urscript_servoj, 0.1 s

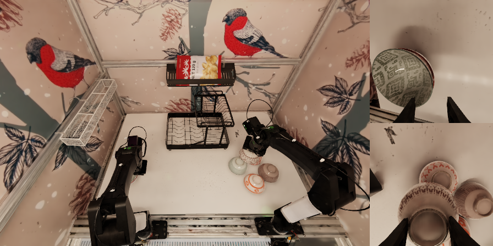R joints 19 89 74 -59 17 46, 326 -247 142, 31 -20 -93, -50 -87 2, 48. L joints 6 74 54 -58 -11 7, 239 365 105, 15 24 -96, 2 -97 -24, 38. Camera -107 112 855, 66 -1 -75, -3 -100 -2
servoj([0.3240, 1.5525, 1.2843, -1.0384, 0.3020, 0.8017]) # right
rq_move(122) # right
servoj([0.1039, 1.3002, 0.9384, -1.0177, -0.1989, 0.1150]) # left
rq_move(149) # left

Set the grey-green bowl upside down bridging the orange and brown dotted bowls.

servoj([0.3236, 1.5517, 1.2501, -1.0005, 0.2967, 0.8017]) # right
rq_move(247) # right
servoj([0.1142, 1.3208, 0.9142, -0.9670, -0.1947, 0.1255]) # left
rq_move(148) # left
